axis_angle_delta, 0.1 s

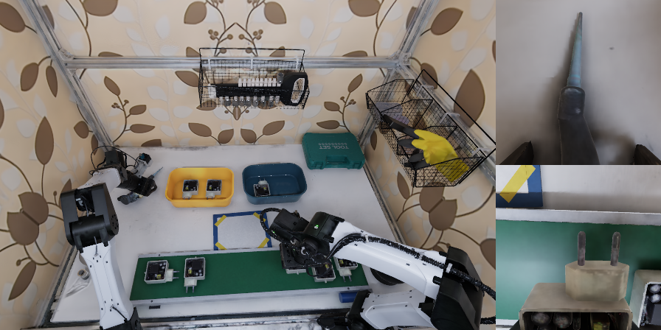R 162 -147 113, 15 1 -99, -1 -100 -1, 59. L 549 368 14, 47 -25 -85, -47 -88 1, 75. Camera -107 30 867, 65 -7 -76, -9 -100 2

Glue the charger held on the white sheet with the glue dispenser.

right position: -1.0 -1.3 -2.0; rotation: -0.27 -0.53 -0.80 2.5; gripper: 1.8
left position: 0.2 0.4 3.5; rotation: -0.44 -0.17 0.88 3.2; gripper: 7.5
